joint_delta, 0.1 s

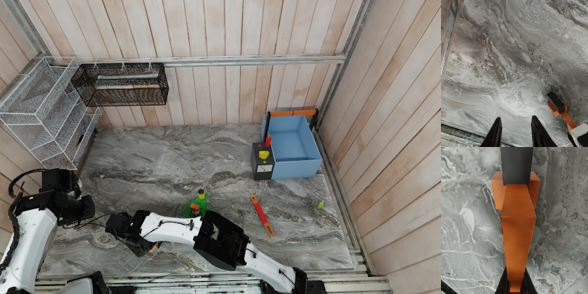R joints 73 138 115 -53 6 24, 168 186 27, 16 19 -97, 75 -66 -1, 12. L joints 14 64 55 -60 -2 -6, 232 365 154, 32 11 -94, 33 -94 1, 32. Camera -115 -96 903, 63 1 -78, -2 -100 -3

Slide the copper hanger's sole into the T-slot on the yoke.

R500494525469501500488 L500500500500500500501
